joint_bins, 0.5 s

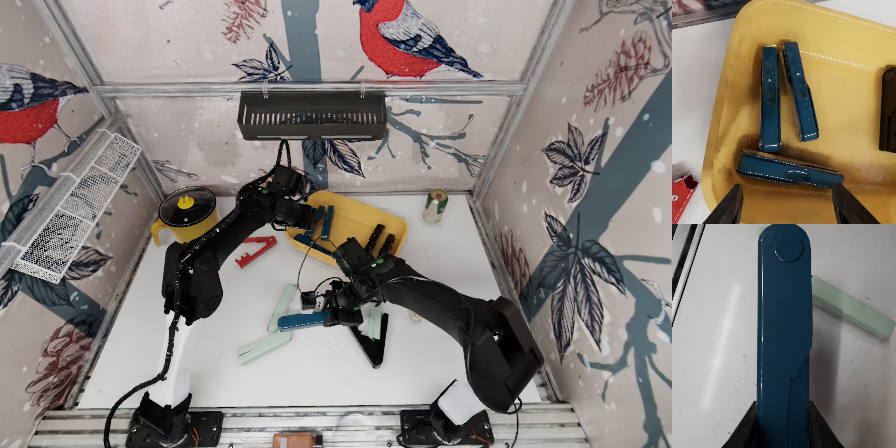R joints 38 88 63 -45 -27 -59, 215 -36 115, -6 55 -83, 98 19 6, 28. L joints -26 132 123 -48 5 -11, 513 35 126, 45 -31 -84, -33 -93 17, 58. Camera -128 -54 869, 65 -1 -76, -1 -100 0

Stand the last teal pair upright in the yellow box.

92 126 150 94 104 80 18 137 107 108 115 169 131 163
